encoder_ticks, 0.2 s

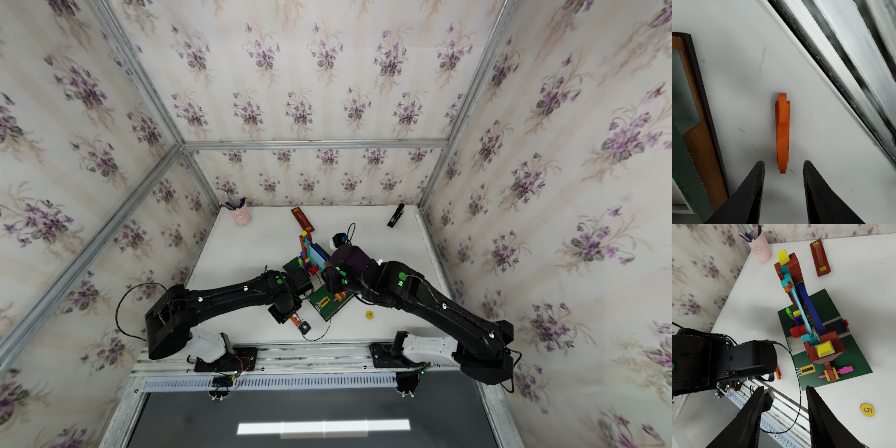R joints 60 66 81 -62 10 41, 168 -60 308, 50 51 -70, 38 -85 -36, 36. L joints -57 88 56 -58 0 78, 136 95 61, 0 0 -100, -71 71 0, 34. Camera -128 -71 883, 65 -1 -76, -2 -100 0
2728,2803,2972,1348,2160,2510,36,1400,3045,2688,1383,2051,2936,34

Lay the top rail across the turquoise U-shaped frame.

2728,2803,2972,1348,2160,2510,36,1404,3061,2659,1431,2051,2949,34
